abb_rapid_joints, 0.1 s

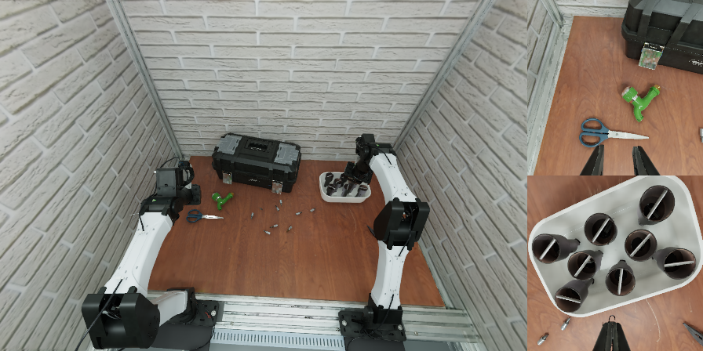R joints 1 128 128 -74 0 22, 494 -298 157, 26 0 -96, -35 -93 -9, 4. L joints 5 69 62 -37 0 1, 350 333 234, 71 6 -70, 7 -100 -1, 21. Camera -93 37 870, 64 5 -77, 6 -100 -1
T_ROB_R: MoveAbsJ [1.2,127.9,128.2,-74.4,0.3,21.9], vmax, fine, tool0;
T_ROB_R: g_MoveTo 4.2;
T_ROB_L: MoveAbsJ [4.9,68.9,62.4,-37.2,-0.2,0.5], vmax, fine, tool0;
T_ROB_L: g_MoveTo 20.8;

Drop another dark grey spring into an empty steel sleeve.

T_ROB_R: MoveAbsJ [-1.3,131.7,130.1,-72.2,-0.5,23.4], vmax, fine, tool0;
T_ROB_R: g_MoveTo 0.0;
T_ROB_L: g_MoveTo 21.3;
